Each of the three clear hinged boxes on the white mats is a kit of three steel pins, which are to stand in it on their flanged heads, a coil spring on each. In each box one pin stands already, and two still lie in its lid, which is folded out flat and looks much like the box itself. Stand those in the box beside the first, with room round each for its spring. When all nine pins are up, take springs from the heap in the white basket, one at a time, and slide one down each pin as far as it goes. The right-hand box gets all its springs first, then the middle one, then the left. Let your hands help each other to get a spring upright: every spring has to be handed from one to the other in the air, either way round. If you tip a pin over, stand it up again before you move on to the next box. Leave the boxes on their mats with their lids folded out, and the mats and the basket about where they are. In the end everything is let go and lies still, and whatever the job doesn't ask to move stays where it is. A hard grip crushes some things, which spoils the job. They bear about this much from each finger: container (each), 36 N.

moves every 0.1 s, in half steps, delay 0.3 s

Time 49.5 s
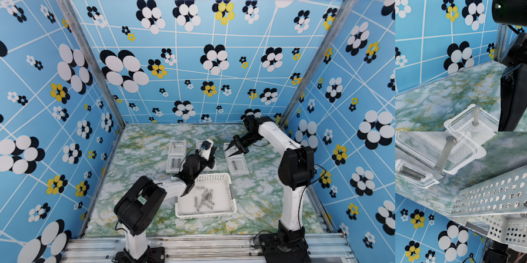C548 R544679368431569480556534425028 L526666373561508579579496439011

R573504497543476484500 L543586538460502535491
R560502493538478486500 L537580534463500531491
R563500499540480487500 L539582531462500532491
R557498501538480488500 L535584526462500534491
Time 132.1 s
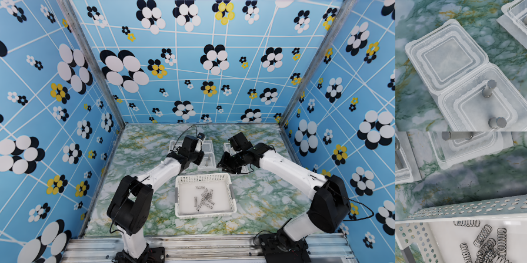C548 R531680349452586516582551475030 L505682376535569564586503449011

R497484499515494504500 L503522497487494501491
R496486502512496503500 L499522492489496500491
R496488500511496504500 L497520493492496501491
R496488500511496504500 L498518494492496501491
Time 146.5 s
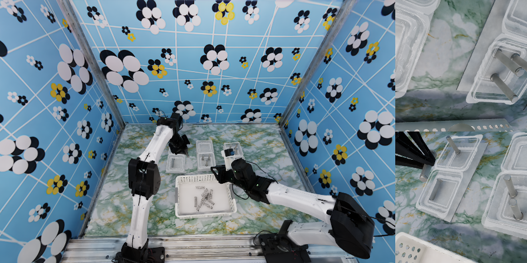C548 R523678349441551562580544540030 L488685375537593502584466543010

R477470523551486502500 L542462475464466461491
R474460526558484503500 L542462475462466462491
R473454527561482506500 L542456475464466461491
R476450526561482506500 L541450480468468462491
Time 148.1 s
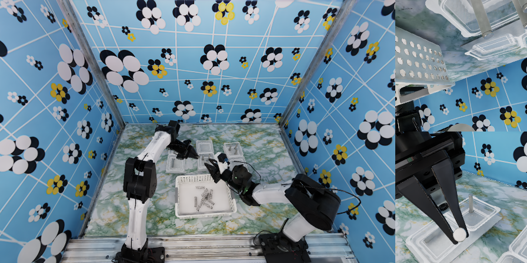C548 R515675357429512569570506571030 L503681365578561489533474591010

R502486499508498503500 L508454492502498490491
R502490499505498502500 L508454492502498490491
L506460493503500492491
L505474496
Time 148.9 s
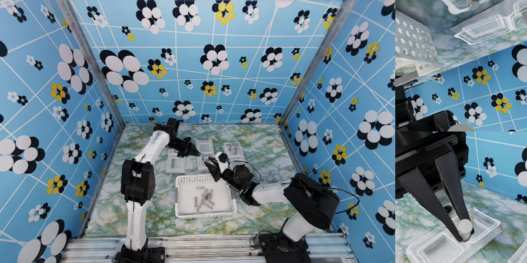C548 R515672357427507568568504573030 L504675364581557491530471591011

hold
hold
hold
hold
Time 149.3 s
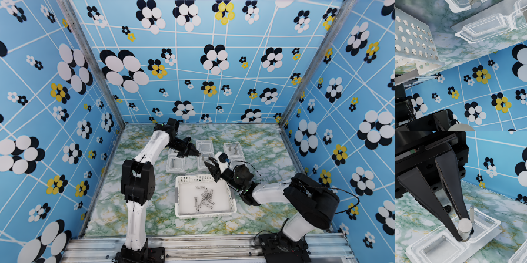C548 R515672357427507568568504573030 L505675364582557490530472591011

hold
hold
hold
hold
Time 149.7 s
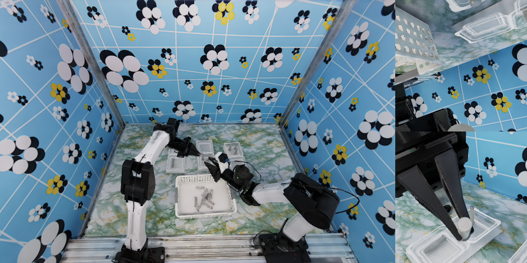C548 R515672357427507568568504573030 L505675364582557490530472591011

R494500507
R488498512501500502500
R476494521
R470484526503500503500
R466472528507500506500
R476476519507500506500
R481484517
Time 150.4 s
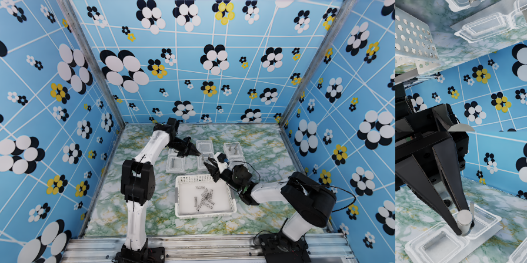C548 R514674358427508568568504573030 L505674364582557490530472591011

R482480514
R479472518504500505500
R480474515
R482482514
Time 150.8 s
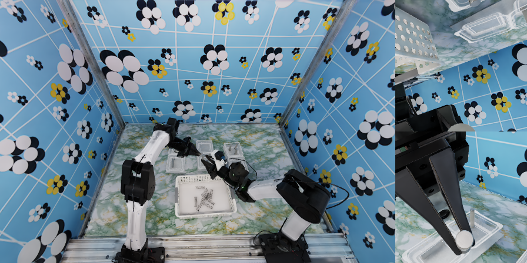C548 R511673361427507568568503573030 L505674364582557490530472591011

R484488513
R483490512
R485490511
R488494507
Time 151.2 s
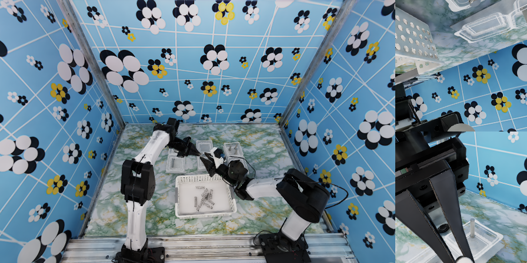C548 R510670362427504568568503573030 L505674364582557490530472591011

R490496507
R490494507
R490494507
R490494507
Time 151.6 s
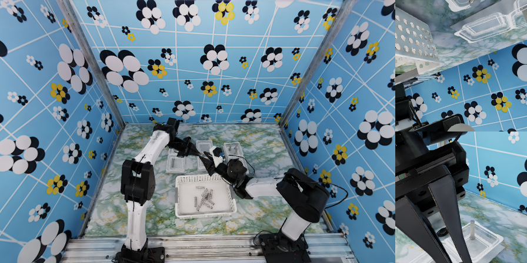C548 R509669363427504568568503573030 L505674364582557490530472591011

R493494503
R496498502
hold
hold
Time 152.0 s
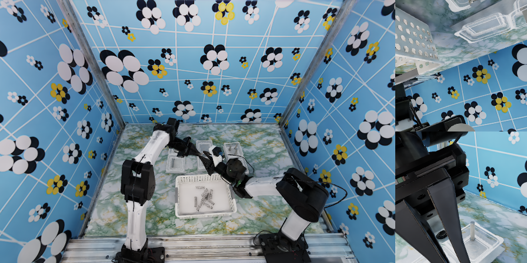C548 R508669364427504568568503573030 L505674364581557490530472591011

R497498499500500500469
R497498499500500500469
R499500498500500500489
R499500498500500500490
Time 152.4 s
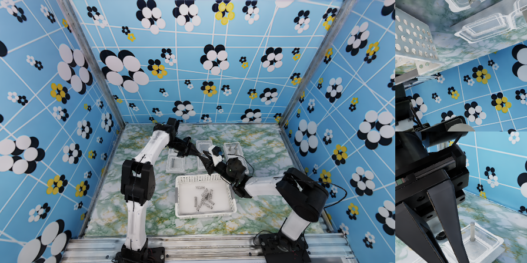C548 R508669364427504568568503573021 L504675364581557490530472591011

R499500498500500500490
R499500498500500500490
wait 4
L498502501500500500515
L498502501500500500515
L496500502500500500519
R503498503 L494500502500500500508
R504496505 L486494502
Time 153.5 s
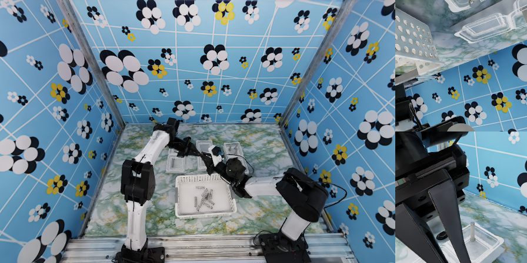C548 R507669364427505568568503573011 L504675364581557490531472591018

R504496505 L477490501
R504496505 L457486501499500503500
R503496503 L440482502502502504500
R492500508498500496490 L421496495509506511500
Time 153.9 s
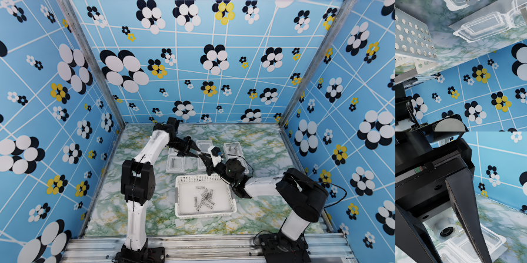C548 R507669363427505568568503573011 L504674364581557491531471591031

R487506514495500493490 L410512489516512517500
R470516531487500486490 L406528480522518525500
R458530540482500477490 L405532478527522527500
R463538536482500477490 L425528478526520524500
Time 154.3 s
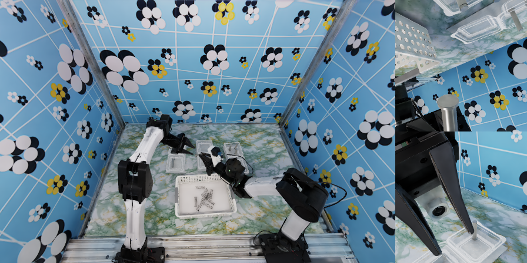C548 R506669364427506568568503573011 L494671366580560494532467589031

R461552536477500471490 L424526476526520526495
R457564541472502464490 L420516476533522525495
R462556538473502468490 L429504481531518521500
R461558541472502466490 L424506485534518522500
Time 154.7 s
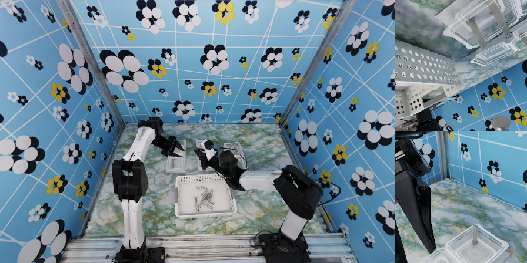C548 R500669370427515567568503573011 L482678365572570494543463582029

R460568539471500463490 L421512488534520524500
R464564533474500465490 L434512489531518521500
R464566533471500463490 L433510492531518521500
R467566530471500463490 L439508494530516520500
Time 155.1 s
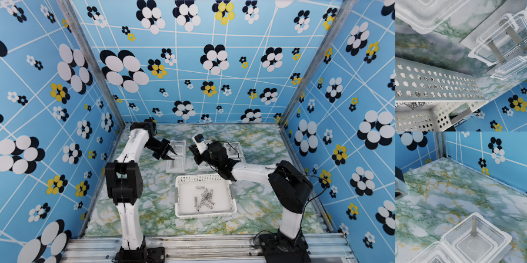C548 R493673378430529565569503572011 L472680364565576497552459575027

R466560528472500466490 L443506494528516519500
R476560519475500467490 L452502495524512516500
R482562510476500469490 L463498494521510513500
R486556508479500472490 L471496493517508510500
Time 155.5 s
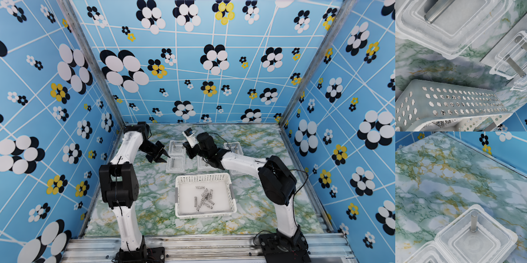C548 R484678387436546561569502572011 L462684363557582502562455565027

R489548505482500477490 L476494495515508509500
R491542500485500480490 L479492496512506508500
R492536497488498483490 L481492495511504506500
R492532497489498485490 L482492493509504507500
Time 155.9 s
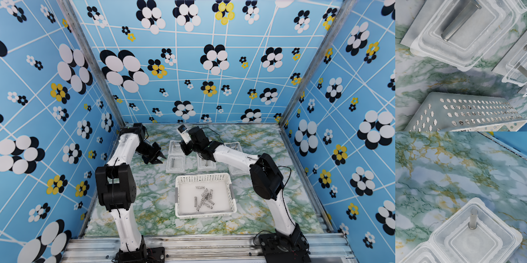C548 R480682391441558557570501571011 L458685363554584505566454560027

R490530498489498485490 L481492491509504507500
R489528500490498487490 L479492492511504506500
R491528500492498486490 L482490493511504506500
R495526493493498488490 L484490494509502505500
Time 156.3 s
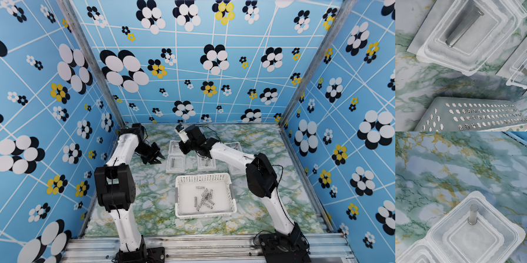C548 R479685392444563554570501571011 L456686363552585506568454557027

R498526490493498490490 L489488494508502503500
R500522489497498493490 L491488493506502504500
R499518492498498494490 L491488493506500504500
R497516493 L491488493506500504500
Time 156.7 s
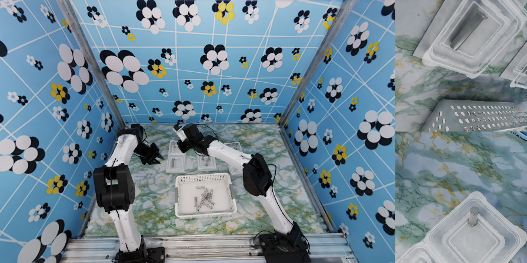C548 R478685393446566553570500571011 L455686363551586507569454556027

R497516493 L491490495
R497516493 L495494498
R498512494
R499508498
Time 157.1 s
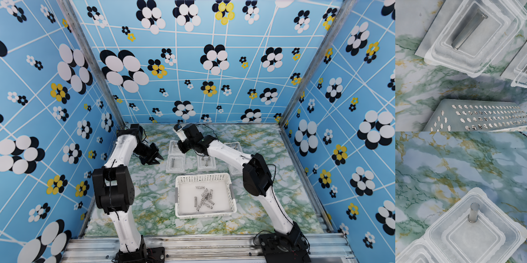C548 R478686393447567552570500571011 L454684362550586509570454555027

hold
hold
hold
hold
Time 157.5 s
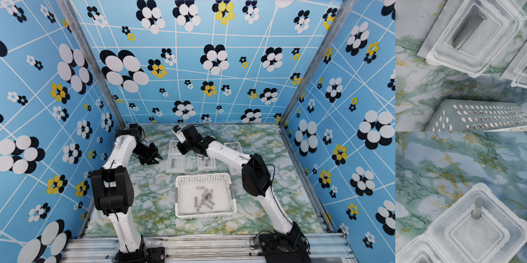C548 R477688392448568551569499572011 L454684362550586510570454554027

R495506509
R489512516
R476528530503502501490
R470540537503502503490
R478534529
R486536523
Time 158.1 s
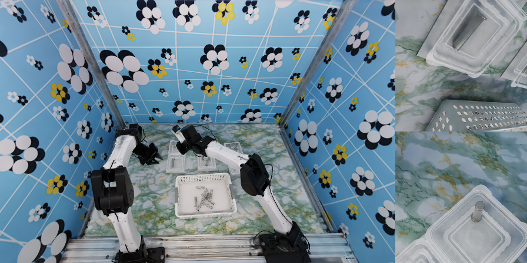C548 R476689393447568551569499572011 L454684362550586510570454554027

R489528520
R487518521
R493518518501502502490
R496516515
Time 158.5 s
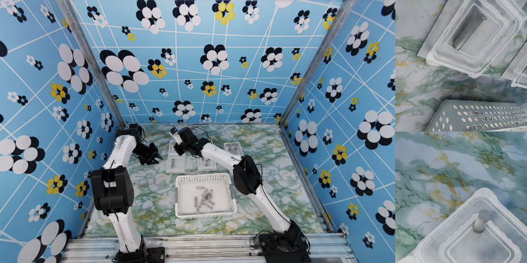C548 R472699397448568551570499572011 L454684362550586510570454554027

R499514513
R502512510
R500512511
R500514511501502502490
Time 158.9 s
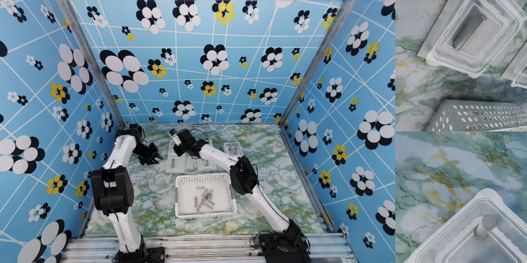C548 R471703398448569551570499572011 L454684362550586510570454554027

R500514511
R500512511
R498504512
R500504511
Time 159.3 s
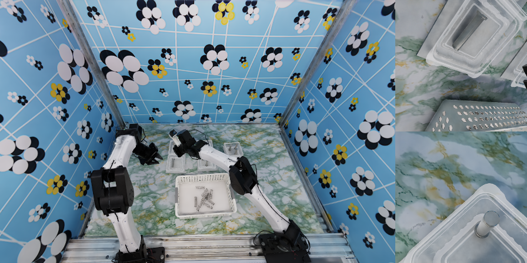C548 R471705398449569551570499572011 L454684362550586510570454554027

R500504511
R502504510
R502504510
R502504510
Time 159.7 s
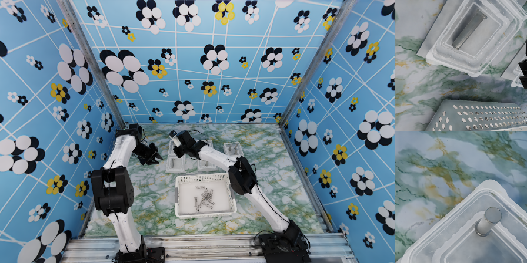C548 R471706398449569551570499572011 L454684362550586510570454554027

R501504508
R501504506
R502504504
R501504502
R503504501
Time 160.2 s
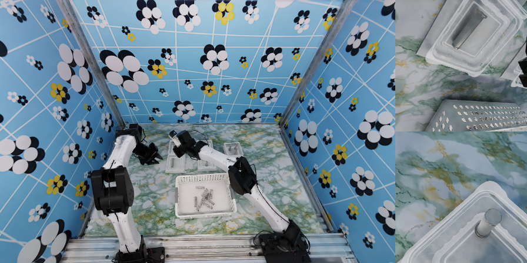C548 R470706399448568551570499572011 L454684362550586510570454554027

R503504501
R503504501
R502504499
R502504499
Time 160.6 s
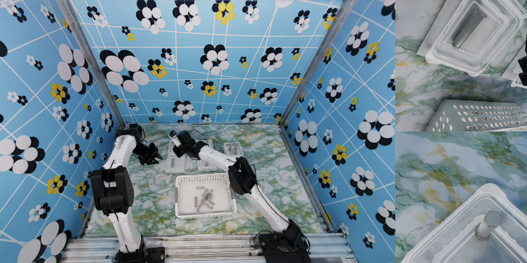C548 R470706399448568552570499572011 L454684362550586510570454554027

R504504498
R502504499
R504504498
R504504498
R504504498
R504504498
R504504498
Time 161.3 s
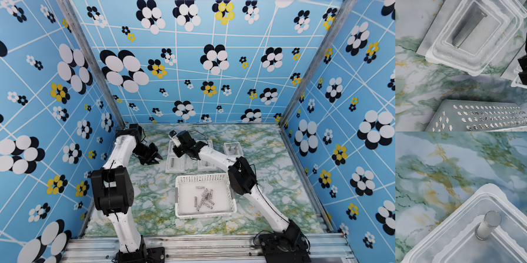C548 R470706399448567552570499572011 L454684362550586510570454554027

R504504498
R504504498
R504504498
R504504498
R504504498
R504504498
R501502497499500498514
R498502496499500498506
R498498496500500500511
R491490500
R487470501505498507500
R486452504508498509500
R485422505513498514500
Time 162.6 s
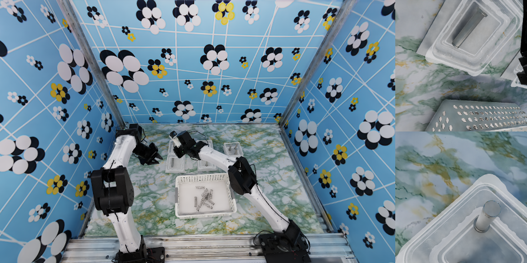C548 R471708398449570551570499571021 L454684362550586510570454554027

R483392505516498517500
R482384508517498519500
R491352500525498526500 L503502501501504502500
R504334489529498531500 L504506505502506506500
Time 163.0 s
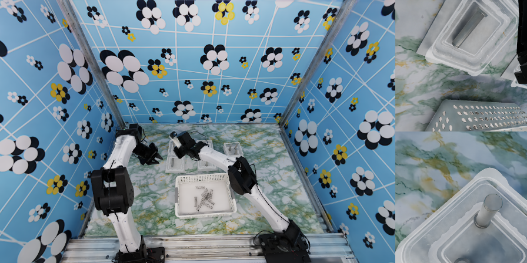C548 R472710398451571550570499571023 L454684362550586510570454554027

R500348491528498529500 L504506505502506506500
R481356511529498531500 L500504504502506506500
R492374501530498535500 L504510509505510511500
R519400474530498533500 L508516514507516517500
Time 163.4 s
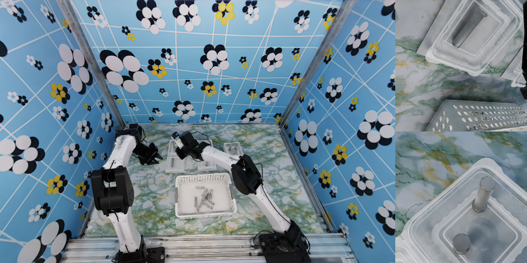C548 R475704395450570550570499571023 L454684362549586510570454554027

R535402461530498533500 L512518517507520521500
R530374468535498541500 L510522524510522524500
R523356473542496547500 L506522528511522526500
R528358468542496547500 L505522531514524527500
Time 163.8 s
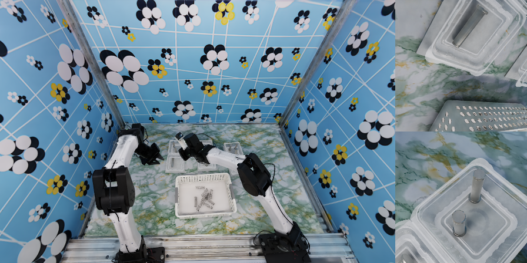C548 R483703388447566553570499571023 L456686362546589507575457550027

R510370483538496542500 L499514529511518521500
R508378479535496541508 L499516529512518523500
R514384472535494541508 L500516530512520523500
R532392453535494540500 L503520532514522527500
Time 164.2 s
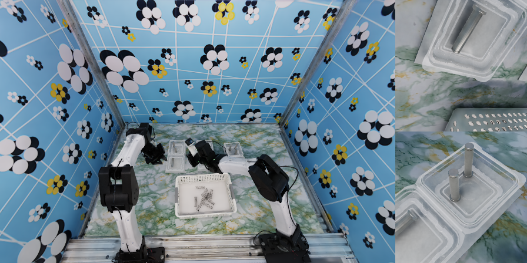C548 R491698382443557559571499570023 L459688364538592505583463541027

R518390471533494536500 L502516530511518521500
R516382471535496540500 L502516530511518521500
R521384467537496541500 L499516533514520522500
R538394451535494540500 L502518536516522526500
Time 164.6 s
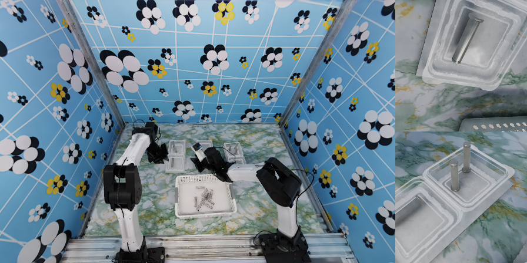C548 R500696374438548562571500570030 L461691366529596505590471531027

R521396467533494536500 L501514532513518520500
R521392469534494538500 L504514533512520523500
R525390463535494540500 L502514534514520522500
R543398449535494540500 L504516535514522527500
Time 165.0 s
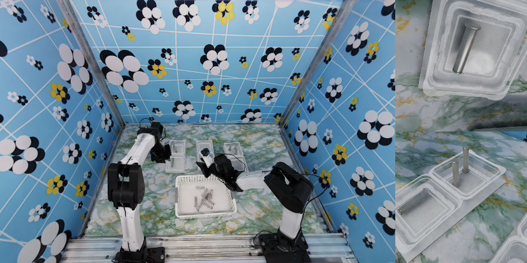C548 R507693368435540565571501571030 L462692367522597506594477524027

R525400463532496534500 L502514530511518521500
R520398470533496536500 L503512532511516521500
R516400471532494534500 L498512531512514519500
R522408466530494533500 L498508531512514519500
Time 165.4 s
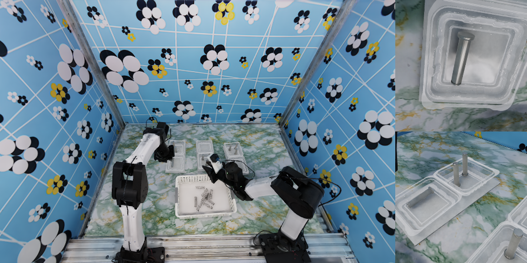C548 R514691361432530567571502571030 L464694369514599507598485514027

R520412470528494529500 L498508531512514517500
R513410475528494529500 L501508528510512513500
R506414480526494526500 L500508526509510511500
R505420482524496525500 L498504525509508511500
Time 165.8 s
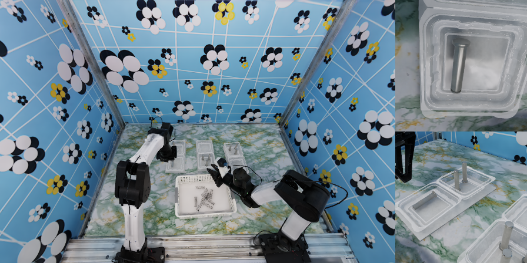C548 R520688356430521568570503571030 L465696371507599509599492507027

R504424483523496523500 L498504525508508509500
R505428482523496523500 L499506522507508510500
R505430482520496522500 L500508524507508510500
R505428482520496522500 L500506524507508510500
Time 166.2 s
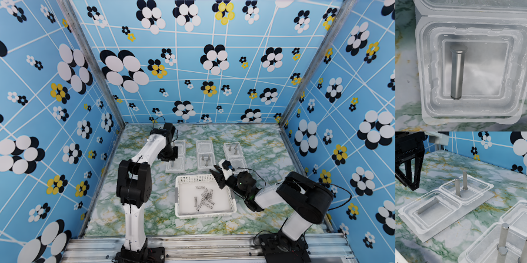C548 R523686353429516569570503571030 L466696372504599511600496503027

R501430487520496520500 L500502524508506508500
R499432492520496520500 L499500522508504508500
R495436493519496518500 L499500522507504506500
R495440493518496516500 L498500520507504506500
